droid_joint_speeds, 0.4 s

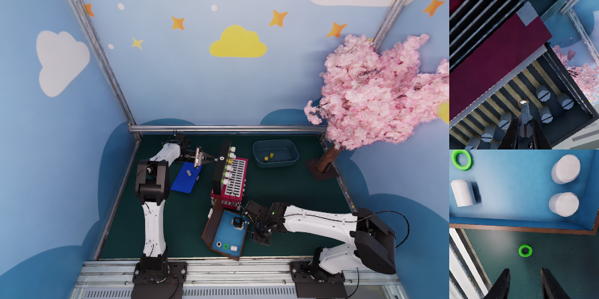R joints 61 82 48 -46 1 -15, 126 -79 55, 8 12 -99, 96 -26 4, 34. L joints -4 130 102 -51 82 -62, 436 103 163, -5 -99 -14, 78 -13 62, 15. Camera -131 65 903, 65 -1 -76, -1 -100 1

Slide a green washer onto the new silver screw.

[-0.01, 0.18, 0.05, 0.00, -0.01, -0.02, 0.64, 0.00, 0.00, -0.01, 0.02, 0.00, -0.01, 0.90]
